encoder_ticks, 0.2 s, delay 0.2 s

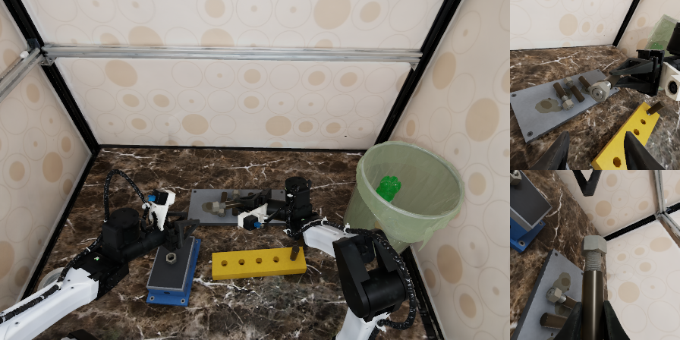R joints 19 102 53 29 -52 -77, 381 -33 166, 29 93 -21, 53 3 85, 21. L joints -25 66 32 13 19 -12, 307 98 196, 66 -68 -31, -61 -73 31, 52. Camera -99 -63 881, 65 -2 -76, 1 -100 3
2264,3210,2652,2373,1458,1173,21,1767,2794,2416,2198,2269,1908,52

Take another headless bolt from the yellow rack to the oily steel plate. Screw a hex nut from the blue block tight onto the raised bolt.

2291,3183,2547,2571,1686,1439,10,1716,2795,2541,1845,2118,1826,52
